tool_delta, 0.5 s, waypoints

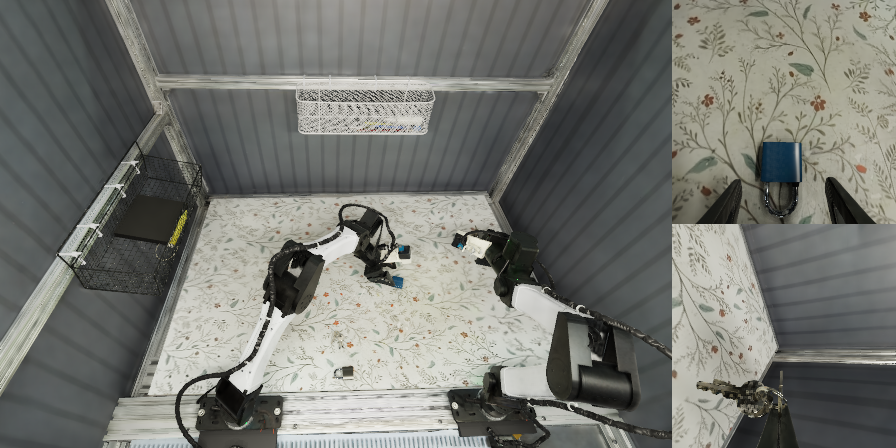R 431 708 569, 2 31 95, 22 -93 30, 1. L 179 842 513, 68 72 -17, -21 -3 -98, 62. Camera 890, 1 76 65, 100 -1 0

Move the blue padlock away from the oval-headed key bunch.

R500500500500500500499 L490496537498500503499
